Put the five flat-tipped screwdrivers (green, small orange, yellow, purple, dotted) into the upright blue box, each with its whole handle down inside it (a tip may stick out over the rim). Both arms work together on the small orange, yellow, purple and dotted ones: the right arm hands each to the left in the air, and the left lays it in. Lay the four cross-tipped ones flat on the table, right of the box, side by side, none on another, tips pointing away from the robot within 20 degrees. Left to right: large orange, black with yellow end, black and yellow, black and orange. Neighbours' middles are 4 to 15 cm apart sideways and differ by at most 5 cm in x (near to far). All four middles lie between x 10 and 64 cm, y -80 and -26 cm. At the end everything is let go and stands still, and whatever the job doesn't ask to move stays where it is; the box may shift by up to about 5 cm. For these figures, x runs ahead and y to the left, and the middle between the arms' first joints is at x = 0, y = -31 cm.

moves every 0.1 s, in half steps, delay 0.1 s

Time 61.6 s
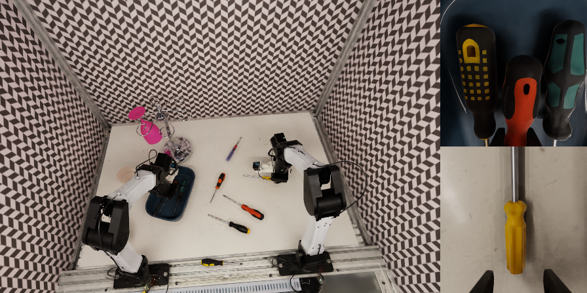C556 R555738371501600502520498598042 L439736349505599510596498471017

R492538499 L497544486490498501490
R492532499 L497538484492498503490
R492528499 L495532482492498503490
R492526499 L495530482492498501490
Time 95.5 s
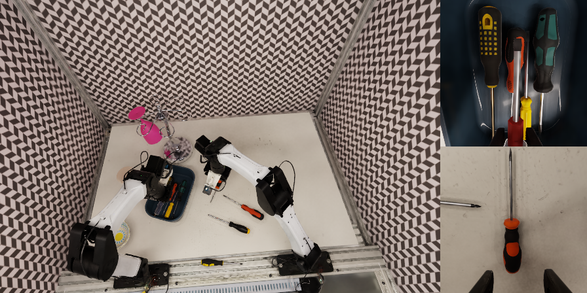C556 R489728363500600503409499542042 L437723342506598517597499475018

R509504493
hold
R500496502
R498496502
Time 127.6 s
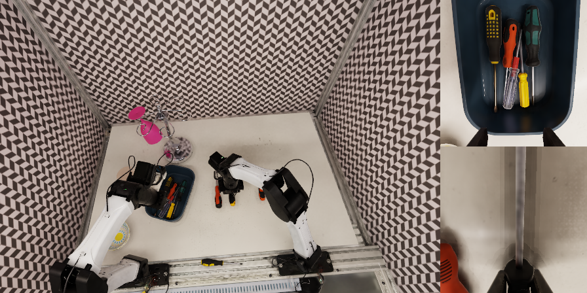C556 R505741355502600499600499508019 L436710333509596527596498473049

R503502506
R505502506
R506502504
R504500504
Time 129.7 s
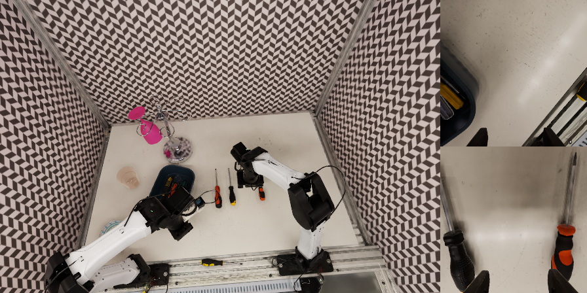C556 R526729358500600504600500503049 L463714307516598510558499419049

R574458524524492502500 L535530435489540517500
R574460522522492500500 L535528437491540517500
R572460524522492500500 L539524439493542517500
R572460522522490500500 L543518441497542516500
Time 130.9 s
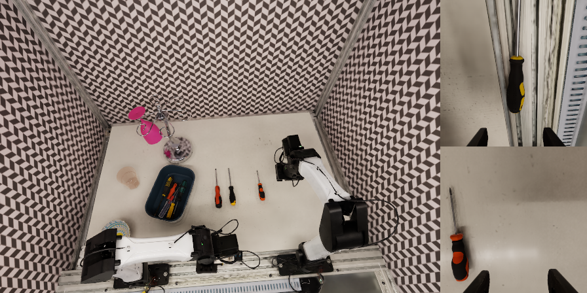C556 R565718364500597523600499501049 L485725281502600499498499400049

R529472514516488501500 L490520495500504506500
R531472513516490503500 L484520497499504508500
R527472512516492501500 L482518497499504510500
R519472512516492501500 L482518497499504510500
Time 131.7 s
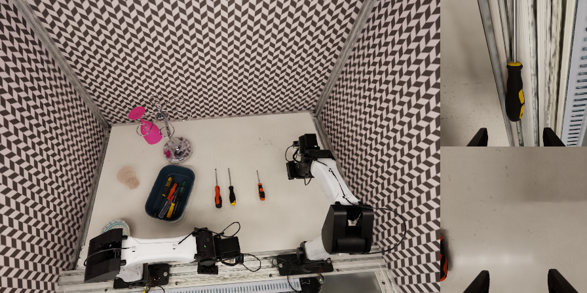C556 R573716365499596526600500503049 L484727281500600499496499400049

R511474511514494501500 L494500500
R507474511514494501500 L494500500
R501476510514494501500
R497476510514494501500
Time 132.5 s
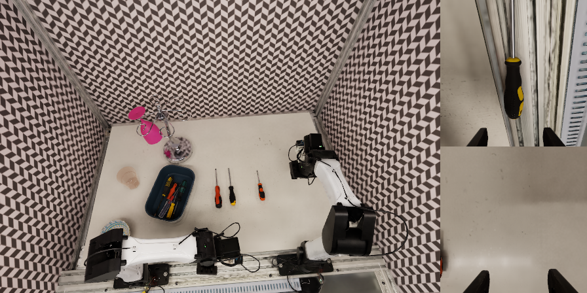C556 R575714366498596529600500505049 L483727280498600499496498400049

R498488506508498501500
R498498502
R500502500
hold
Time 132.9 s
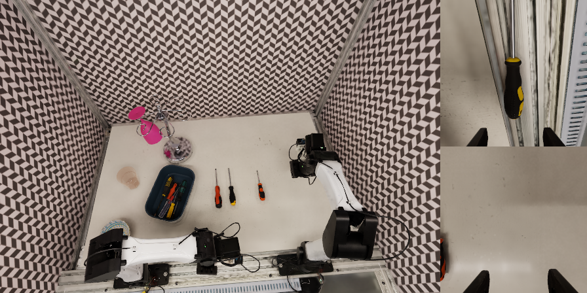C556 R575712367498594533600500506049 L483727280498600499496498400049

hold
hold
L500514502
L500530506
L502548506
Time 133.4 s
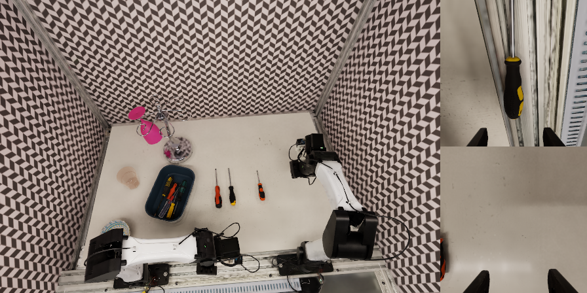C556 R575712367498594533600500506049 L482729280497600498495498400049

L508554505
L516546505500502494500
L520538506501500490500
L521532508501500490500
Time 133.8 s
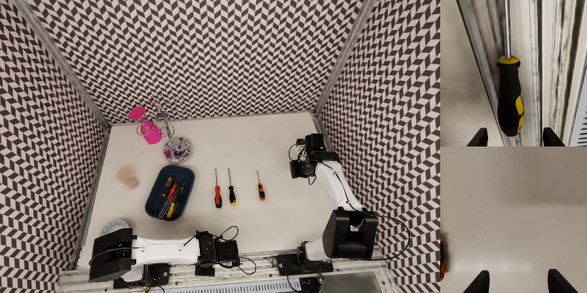C556 R575712367498594533600500506049 L481737280495600498494498400049

L519528508501500492500
L517520507500500494500
L516518505500500494500
L514516505500498494500
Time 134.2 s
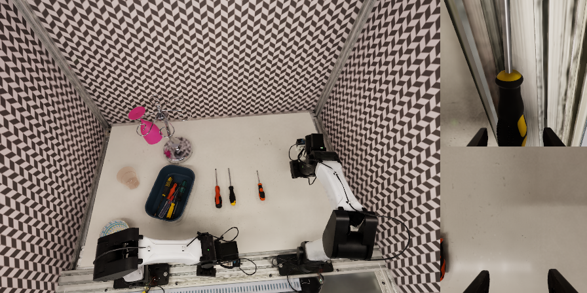C556 R575712367498594533600500506049 L482740280496600498494498400049

L510518505
L510518505
L510518505
L510514505
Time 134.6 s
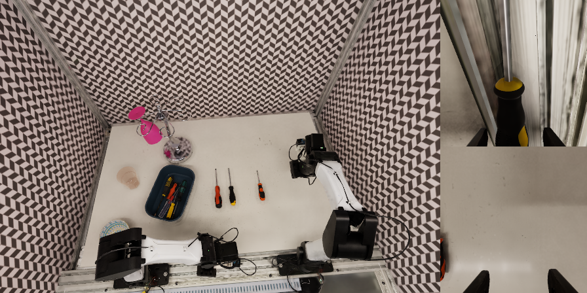C556 R575712367498594533600500506049 L482743280497600498494498400049

L510512505
L508510505
L508510505
L508510505
L508512505
L508510505
L508510505
L508510505
L504506504
L500500504
L500500504500498496460
L500502504500498496460
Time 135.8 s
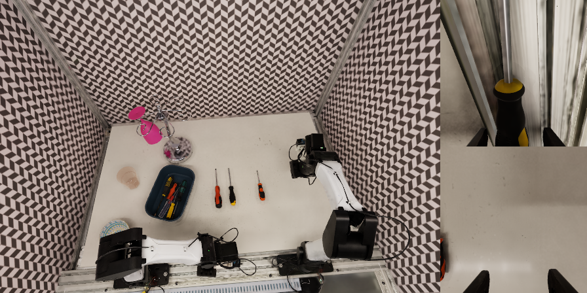C556 R575712367498594533600500506049 L482743280497600499494499400031

L502500500500498496469
L502498500498498496475
L502498500498498496475
L502498500498498496475
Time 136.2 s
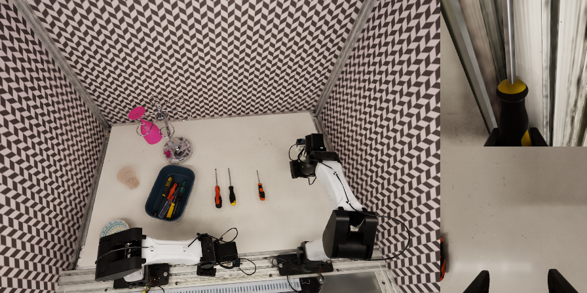C556 R575712367498594533600500506049 L482743280498600499494499400025

L502482500
L502466500
L509444513498492498490
L520428524498484498490
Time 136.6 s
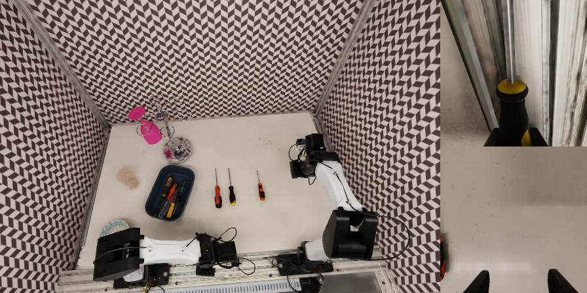C556 R575712367498594533600500506049 L480741281497600499495499400025

L538432545496470496490
L544448556494458496490
L541468562492450499490
L539484561490448503490
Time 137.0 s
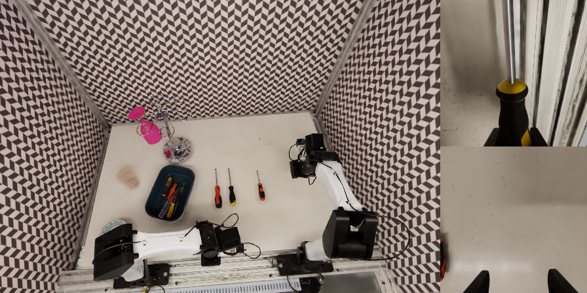C556 R575712367498594533600500506049 L487733290501600498513498401025

L541488560490448501490
L545486562490446499490
L549486562490446497490
L549486564490444497490
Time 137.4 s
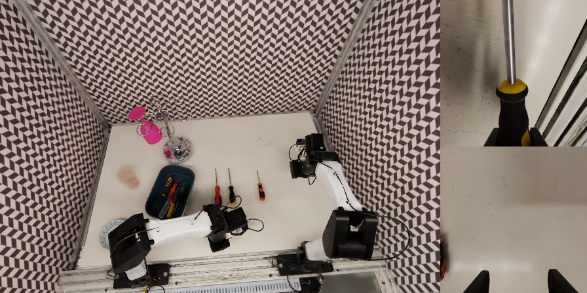C556 R575712367498594533600500506049 L494732301502600494539494408025

L549488564492444495490
L547486564492444495490
L549488564492444495490
L549488566490444495490
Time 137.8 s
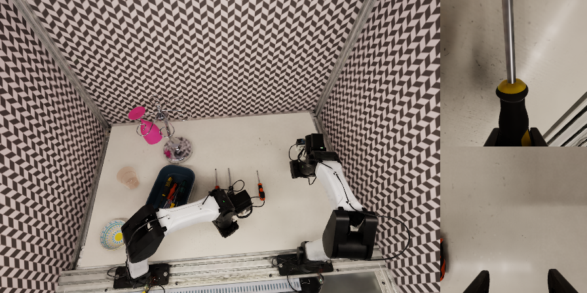C556 R575712367498594533600500506049 L501730312506600493562491422025

L549488566492444495490
L547490566492442495490
L547490566492442495490
L547490566492442495490
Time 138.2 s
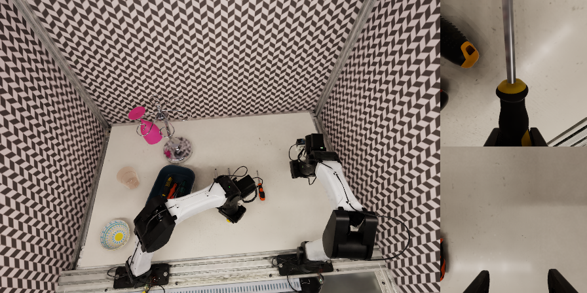C556 R575712367498594533600500506049 L508729324511599493581487442025

L545490566492442495490
L545492566492442495490
L545492566492442495490
L545494568492442495490
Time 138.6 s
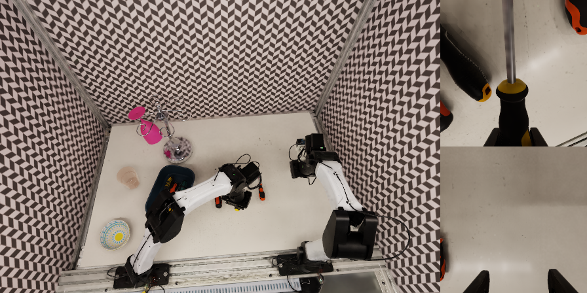C556 R575712367498594533600500506049 L516728336516599495593483466025

L541502566494442496490
L539510563494442496490
L523512542494456498490
L518528530494464498490
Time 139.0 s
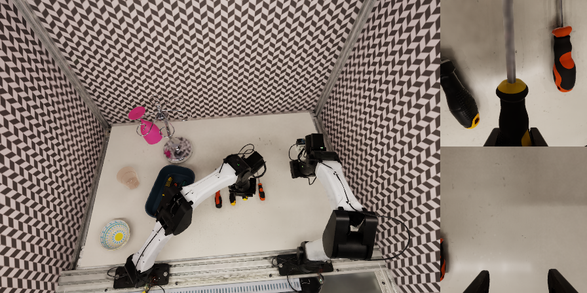C556 R575712367498594533600500506049 L522728347520598499598480492026

L510536519496470500490
L514542519498474498490
L513542517498480498490
L509544513500486500490
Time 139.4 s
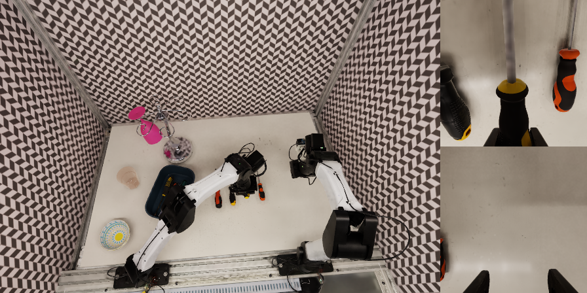C556 R575712367498594533600500506049 L522731348520598499598480503026

L509540513500492500490
L507538511500494500490
L507536511
L505534508
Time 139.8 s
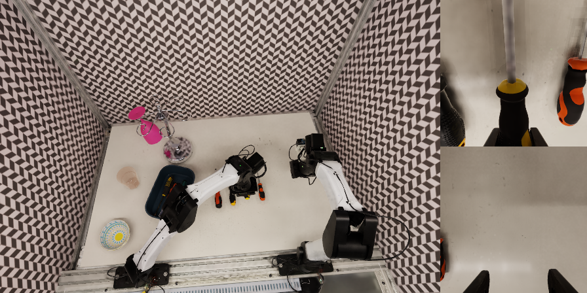C556 R575712367498594533600500506049 L523735348520598499598480506026

L505534508
L505534508
L505532508
L505528508
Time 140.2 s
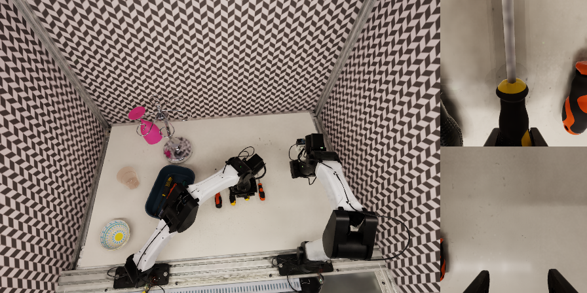C556 R575712367498594533600500506049 L523737348520598499598480506026

L503522508
L503520508
L503518508
L503516508
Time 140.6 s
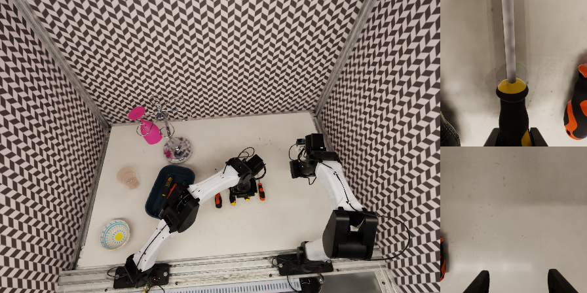C556 R575712367498594533600500506049 L523738349520598499598480507026

L502514506
L503506506
L503496506
L504494504
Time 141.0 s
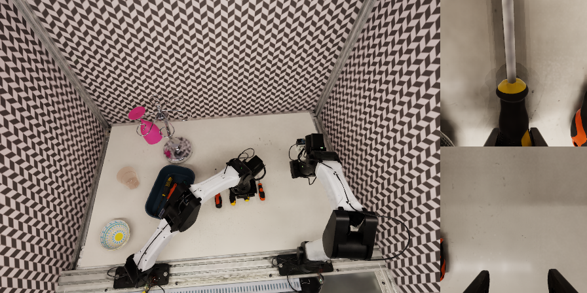C556 R575712367498594533600500506049 L523741349520598499598481508026

L504494502
L504494502
L504496502
L502496502
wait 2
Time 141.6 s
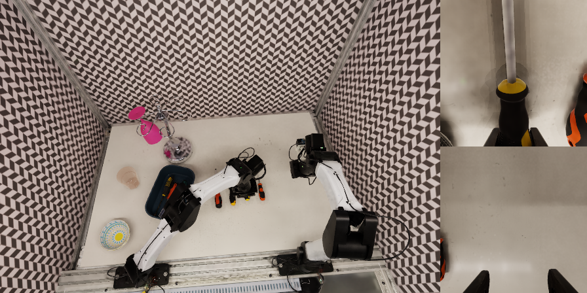C556 R575712367498594533600500506049 L524740349520598499598480508026

hold
L500500500500500500514
L500500500500500500514
L500500498500500500512
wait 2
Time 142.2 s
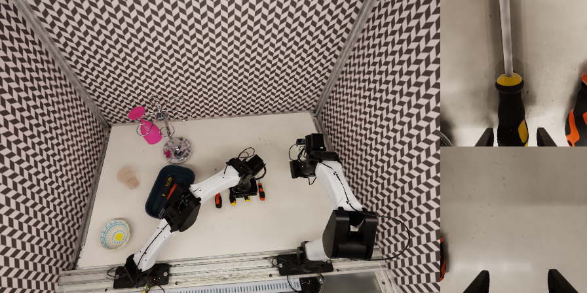C556 R575712367498594533600500506049 L524740350520598500598480508038

hold
L496482498
L494464498
L482442495502502502500
L471424490504502502500
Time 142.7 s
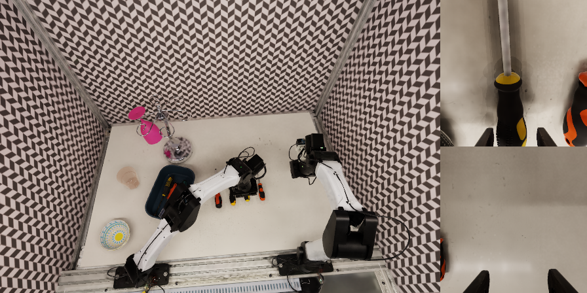C556 R575712367498594533600500506049 L524739350521598500598479508038

L451418480507504507512
L440406477511506507512
L428408472513508509507
L426420472515508511500
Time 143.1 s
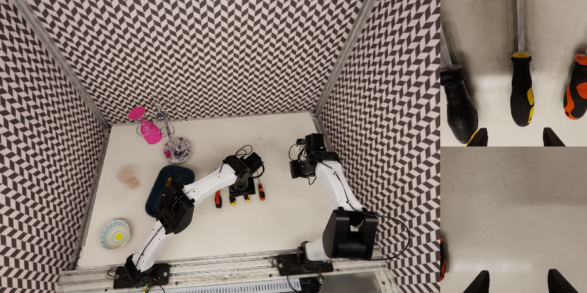C556 R575712367498594533600500506049 L518729347518598502598482506049

L422434470513508513500
L420442469513510513500
L418446467513510511500
L416448467515510511500
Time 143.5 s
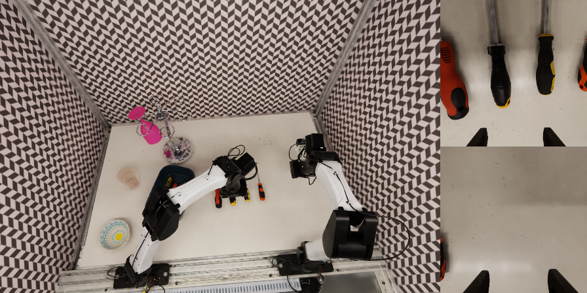C556 R575712367498594533600500506049 L507721342513599506599487502049

L416454469517510509500
L418460473517510509500
L416472473517510509500
L420478477517510509500
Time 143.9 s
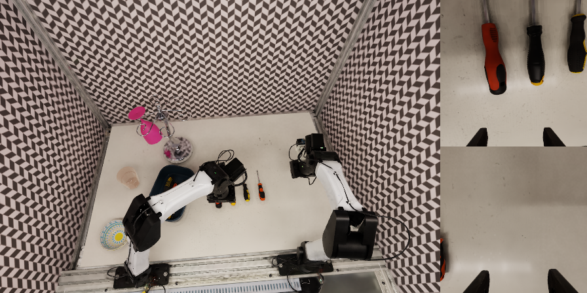C556 R575712367498594533600500506049 L494717336507599511600493498049

L441482485516508505500
L451484490516508505500
L456486492514508503500
L453490488512508505500
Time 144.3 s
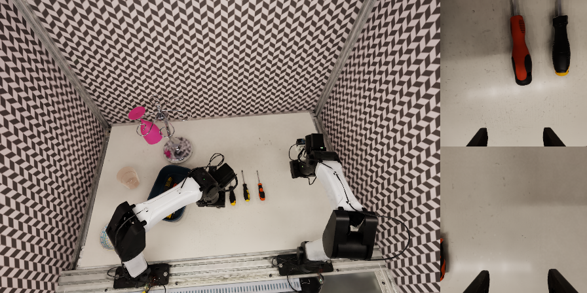C556 R575712367498594533600500506049 L487716333505599515600496495049

L459486491512506503500
L464486493512506503500
L468486493510506501500
L470490494510506503500
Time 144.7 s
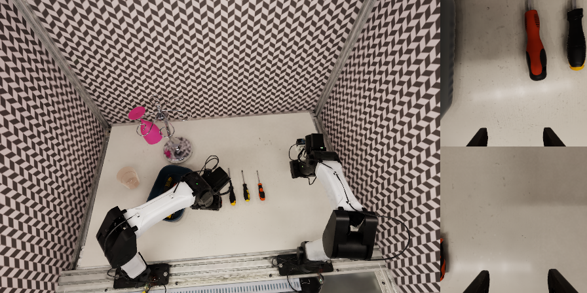C556 R575712367498594533600500506049 L481716331503598517600498493049

L472490494508504503500
L472490494508504503500
L472490494508504501500
L474490494508504501500
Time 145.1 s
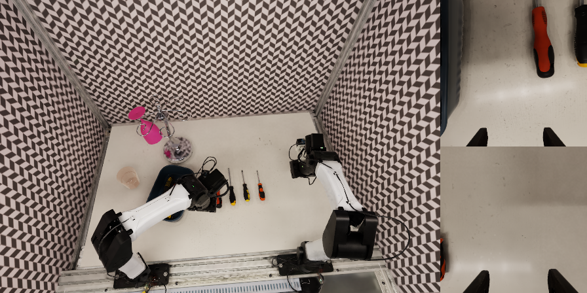C556 R575712367498594533600500506049 L479716330502598519600499491049

L480488498508504501500
L488488501508502501500
L490492501506502500500
L490492499
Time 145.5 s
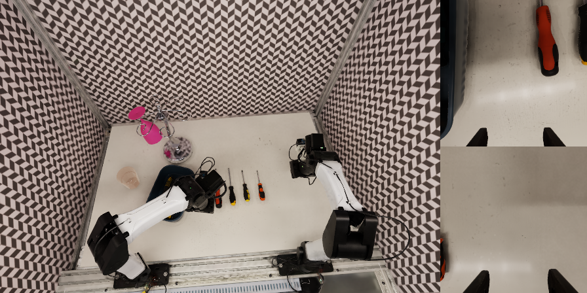C556 R575712367498594533600500506049 L478716329502598520600499491049

L490492499
L490492499
L494494500
L496498500
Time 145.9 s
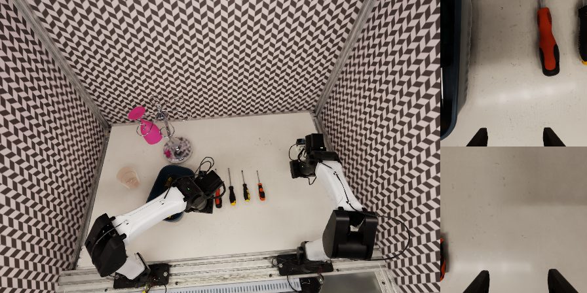C556 R575712367498594533600500506049 L477715329503598522600499490049

hold
hold
hold
hold
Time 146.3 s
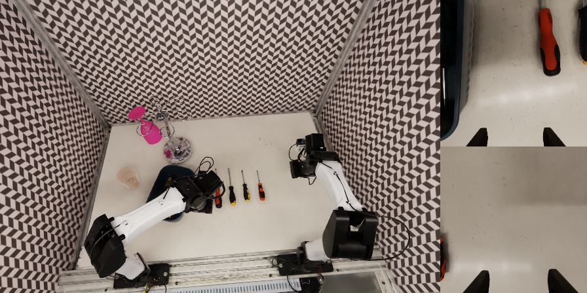C556 R575712367498594533600500506049 L476715329502597522599500490049

hold
hold
hold
hold
